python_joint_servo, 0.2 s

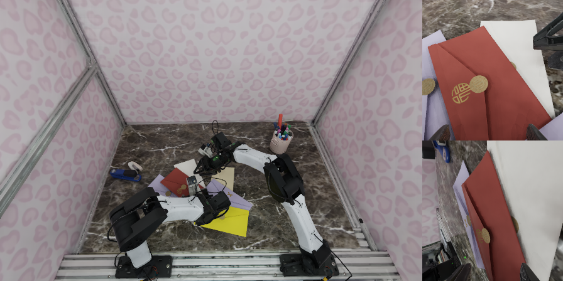R joints 35 137 107 -33 -48 29, 369 111 63, -18 78 -60, 22 -56 -80, 42. L joints -58 99 47 -30 -55 -74, 267 142 53, 72 38 -58, 40 -91 -10, 70. Camera -114 55 890, 63 0 -77, -1 -100 0
right.servo_j([0.613, 2.383, 1.863, -0.572, -0.832, 0.510])
right.gripper.move(0.042)
left.servo_j([-1.008, 1.722, 0.818, -0.529, -0.956, -1.287])
left.gripper.move(0.070)

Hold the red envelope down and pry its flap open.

right.servo_j([0.628, 2.441, 1.940, -0.643, -0.896, 0.521])
right.gripper.move(0.041)
left.servo_j([-1.035, 1.775, 0.881, -0.694, -0.968, -1.425])
